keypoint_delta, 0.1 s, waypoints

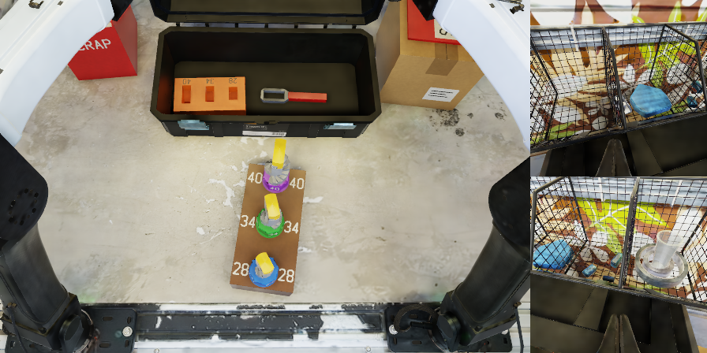R 139 395 565, -20 36 91, 97 -1 22, 0. L -107 381 579, 22 25 94, 97 -1 -23, 0. Camera 721, 2 94 35, 100 -2 0

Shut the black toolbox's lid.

R506493511504487506504488505 L499501501499500500499500500
